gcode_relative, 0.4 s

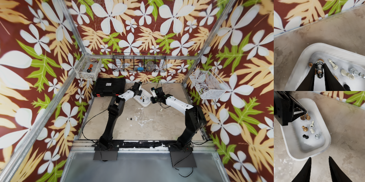R 407 -107 116, 52 23 -82, 39 -92 -1, 45. L 548 30 65, 62 -31 -72, -44 -90 0, 24. Camera -116 66 895, 63 -1 -78, 0 -100 1

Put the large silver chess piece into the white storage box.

T1 G91 G1 X-34.8 Y-34.1 Z-3.1 A-1.2 B2.2 C-1.8 S45.5
T2 G91 G1 X2.8 Y-1.6 Z-8.1 A-0.4 B-0.5 C-0.1 S40.3
